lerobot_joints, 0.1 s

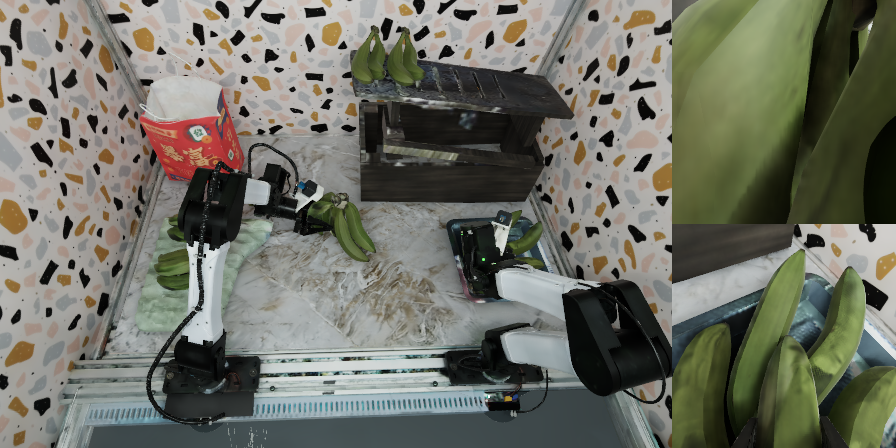R joints 11 69 16 2 42 26, 266 -365 64, 60 -57 -56, -58 -80 18, 35. L joints -14 134 81 -20 76 69, 382 43 48, -16 -96 -22, -99 15 6, 60. Camera -179 46 851, 56 -2 -83, -3 -100 0
{"right_j1.pos": 11.3, "right_j2.pos": 68.6, "right_j3.pos": 16.4, "right_j4.pos": 2.1, "right_j5.pos": 42.5, "right_j6.pos": 26.2, "right_grip.pos": 37, "left_j1.pos": -13.8, "left_j2.pos": 134.5, "left_j3.pos": 81.5, "left_j4.pos": -20.0, "left_j5.pos": 76.4, "left_j6.pos": 68.8, "left_grip.pos": 64}

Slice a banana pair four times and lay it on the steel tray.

{"right_j1.pos": 11.1, "right_j2.pos": 72.3, "right_j3.pos": 15.8, "right_j4.pos": 6.2, "right_j5.pos": 42.4, "right_j6.pos": 25.7, "right_grip.pos": 51, "left_j1.pos": -13.8, "left_j2.pos": 134.5, "left_j3.pos": 81.5, "left_j4.pos": -20.0, "left_j5.pos": 76.4, "left_j6.pos": 68.8, "left_grip.pos": 58}
